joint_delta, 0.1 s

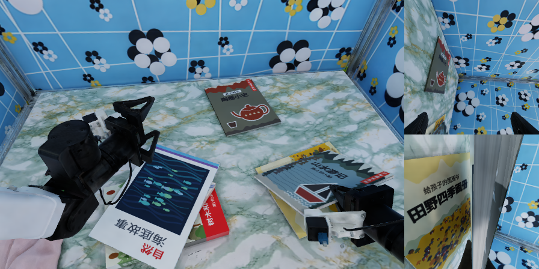R joints 7 22 6 -15 -3 -93, 234 -268 91, 85 15 -51, 50 10 86, 6. L joints -24 96 32 59 9 -90, 397 95 170, 83 -55 -10, 9 -5 99, 92. Camera 21 3 542, 65 -2 -76, -7 -100 -3

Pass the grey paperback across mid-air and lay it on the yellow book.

R499523494535509464494 L501497499493497500501
